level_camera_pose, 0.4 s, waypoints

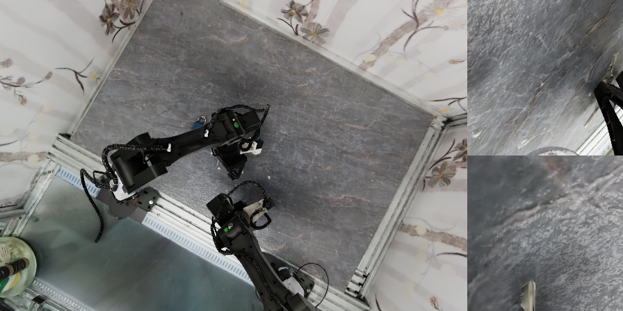R 49 904 -152, 23 97 7, 50 -5 -87, 29. L 10 853 -13, 17 71 -68, 49 -66 -57, 31. Camera 920, 1 100 5, 100 -1 0
R512726212523597507550495413029 L503713247517571432549434443031

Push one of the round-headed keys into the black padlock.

R512725214522597511550498413029 L503713247517572432549434443019
